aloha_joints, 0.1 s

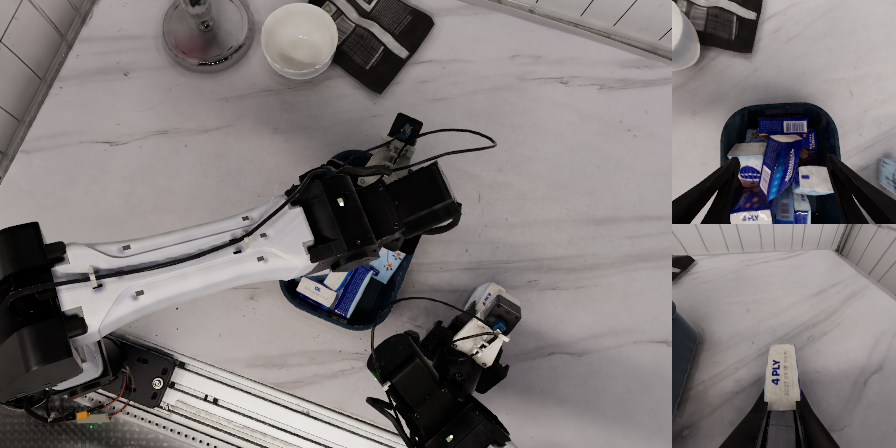R joints 59 81 25 -12 54 61, 238 -175 53, 81 -22 -54, -25 -97 2, 18. L joints -49 110 86 -46 -21 -40, 333 10 109, 48 -3 -87, -10 -99 -2, 90. Camera 145 0 751, 20 7 -98, 34 -94 0
[-0.858, 1.915, 1.500, -0.799, -0.361, -0.694, 1.00, 1.021, 1.421, 0.441, -0.208, 0.939, 1.073, 0.20]

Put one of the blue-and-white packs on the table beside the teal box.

[-0.860, 1.914, 1.503, -0.812, -0.365, -0.697, 1.00, 1.030, 1.425, 0.429, -0.166, 0.978, 1.078, 0.15]
